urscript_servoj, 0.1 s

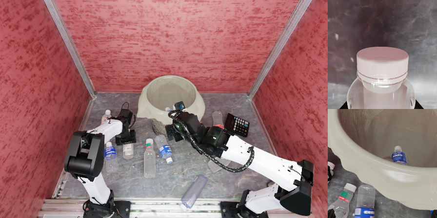R joints 57 85 80 -37 28 20, 290 -5 283, 76 29 -58, 38 -92 4, 89. L joints -9 102 62 -41 -2 -19, 331 257 32, 15 1 -99, 17 -99 1, 55. Camera -112 55 880, 63 0 -78, 1 -100 0
servoj([1.0019, 1.4752, 1.4011, -0.6423, 0.4880, 0.3535]) # right
rq_move(2) # right
servoj([-0.1550, 1.7744, 1.0744, -0.7202, -0.0339, -0.3300]) # left
rq_move(100) # left

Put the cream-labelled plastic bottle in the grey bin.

servoj([1.0461, 1.4542, 1.3478, -0.6799, 0.5074, 0.4323]) # right
rq_move(0) # right
servoj([-0.1525, 1.7260, 1.1200, -0.8249, -0.0356, -0.3359]) # left
rq_move(216) # left
